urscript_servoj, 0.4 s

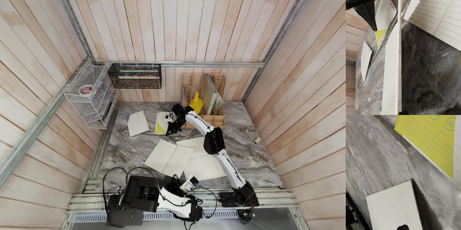R joints 33 156 149 -75 -46 13, 387 91 61, -31 66 -68, 26 -63 -73, 0. L joints -100 111 61 -73 -63 -63, 105 44 87, 92 8 -38, -30 -49 -82, 1. Camera -113 68 884, 63 -2 -77, -2 -100 1
servoj([0.5764, 2.7268, 2.6035, -1.3016, -0.7980, 0.2238]) # right
rq_move(255) # right
servoj([-1.7489, 1.9401, 1.0695, -1.2685, -1.1010, -1.1023]) # left
rq_move(251) # left

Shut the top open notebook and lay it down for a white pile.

servoj([0.6751, 2.5796, 2.2002, -0.9490, -0.7732, 0.3645]) # right
servoj([-1.7485, 1.9390, 1.0703, -1.2650, -1.1031, -1.1054]) # left
rq_move(255) # left
